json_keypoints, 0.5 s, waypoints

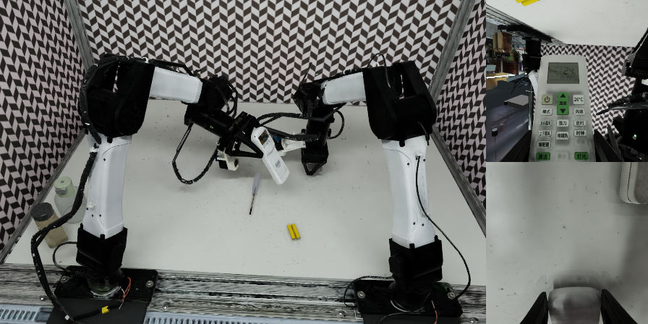R 383 -142 26, 6 3 -100, 100 0 6, 45. L 278 -9 168, -39 -89 -26, 92 -38 -9, 53. Camera -393 4 707, 75 4 -66, 5 -100 0
{"right": {"points": [375.5, -146.5, 145.6, 350.1, -142.3, 24.0, 415.2, -142.4, 27.9]}, "left": {"points": [324.8, 97.0, 199.4, 311.8, -22.8, 164.9, 245.0, 4.4, 171.8]}}

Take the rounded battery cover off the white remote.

{"right": {"points": [367.0, -154.9, 136.2, 336.2, -155.5, 16.6, 394.3, -155.5, 15.8]}, "left": {"points": [324.9, 96.9, 199.3, 293.2, -15.3, 166.7, 263.6, -3.2, 169.8]}}
